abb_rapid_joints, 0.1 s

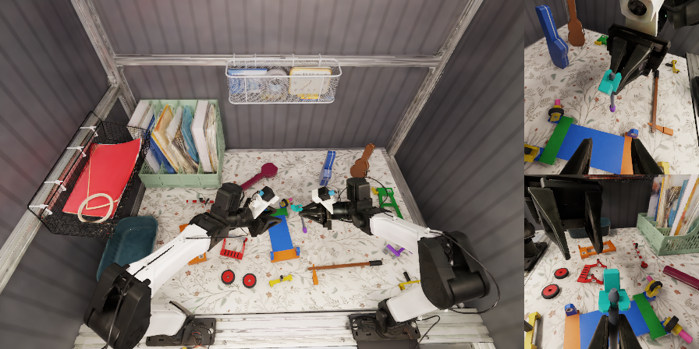R joints 12 89 46 8 -67 -32, 308 -77 175, 11 97 -23, 99 -12 -1, 7. L joints -31 78 50 -6 36 17, 279 19 204, 28 -86 -44, -93 -35 9, 33. Camera -107 67 894, 63 -1 -78, -2 -100 0
T_ROB_R: MoveAbsJ [12.3,89.3,45.7,8.0,-66.6,-32.3], vmax, fine, tool0;
T_ROB_R: g_MoveTo 7.1;
T_ROB_L: MoveAbsJ [-30.8,78.0,50.2,-5.8,35.6,17.2], vmax, fine, tool0;
T_ROB_L: g_MoveTo 33.4;

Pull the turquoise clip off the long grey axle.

T_ROB_R: g_MoveTo 0.0;
T_ROB_L: MoveAbsJ [-27.0,84.2,56.0,-9.1,47.7,27.2], vmax, fine, tool0;
T_ROB_L: g_MoveTo 33.0;
